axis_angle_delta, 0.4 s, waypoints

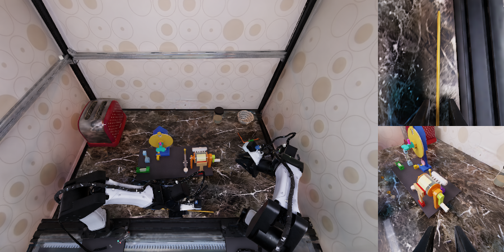R 241 -290 207, 56 70 -46, 78 -62 0, 25. L 74 -45 24, -4 -48 -88, -100 6 1, 25. Camera -127 -56 885, 64 -1 -77, -1 -100 0

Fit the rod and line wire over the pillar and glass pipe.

right position: 0.0 0.0 0.0; rotation: -0.99 -0.16 0.03 0.1; gripper: 2.5
left position: 0.1 -0.8 -1.1; rotation: -0.82 -0.20 0.54 0.4; gripper: 2.6
